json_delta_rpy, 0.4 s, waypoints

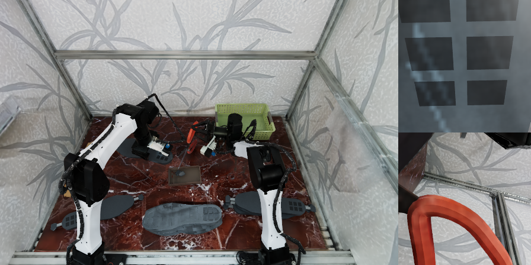R 491 -41 171, 16 99 -2, -24 6 97, 56. L 390 149 153, 6 -2 -100, -94 33 -6, 65. Camera -124 -59 888, 64 0 -76, 0 -100 0

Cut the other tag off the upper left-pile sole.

{"right": {"position": {"x": -6.6, "y": -9.9, "z": -33.2}, "rotation": {"roll": -1.8, "pitch": 2.0, "yaw": 0.2}, "grip": 0.16}, "left": {"position": {"x": -66.2, "y": -43.1, "z": -3.5}, "rotation": {"roll": -0.4, "pitch": 4.3, "yaw": 5.6}, "grip": 0.25}}
